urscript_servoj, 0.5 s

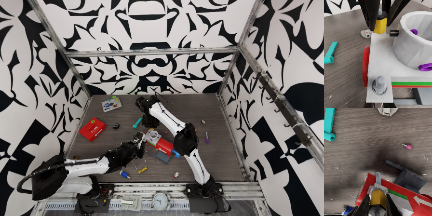R joints 43 129 132 -90 1 47, 327 -8 152, 5 2 -100, -7 -100 -3, 21. L joints -57 75 27 18 -22 -13, 245 41 100, 74 -45 -51, -52 -86 1, 10. Camera -133 -87 921, 62 1 -78, 0 -100 -2
servoj([0.7434, 2.2471, 2.3053, -1.5725, 0.0225, 0.8122]) # right
rq_move(195) # right
servoj([-0.9913, 1.3168, 0.4687, 0.3101, -0.3756, -0.2269]) # left
rq_move(228) # left

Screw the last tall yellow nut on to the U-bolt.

servoj([0.7433, 2.2460, 2.3033, -1.5712, 0.0089, 0.8256]) # right
rq_move(154) # right
servoj([-0.9913, 1.3168, 0.4687, 0.3069, -0.3718, -0.2306]) # left
rq_move(183) # left
